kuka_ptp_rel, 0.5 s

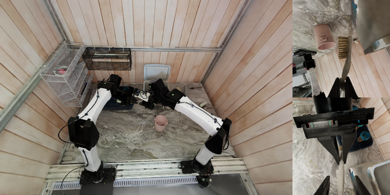R joints 42 98 98 -44 -7 -31, 343 22 273, 44 57 -69, 89 -35 28, 37. L joints -17 109 104 -64 49 -94, 367 61 234, 1 -78 -62, 92 -24 31, 11. Camera -92 52 865, 61 -8 -79, -9 -100 3

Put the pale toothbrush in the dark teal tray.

R: PTP_REL {A1 -1.63, A2 -5.15, A3 1.83, A4 -7.09, A5 -1.22, A6 -0.71}
R: GRIP(37.9)
L: PTP_REL {A1 0.72, A2 1.60, A3 2.10, A4 -0.96, A5 -2.42, A6 0.38}
L: GRIP(0.0)
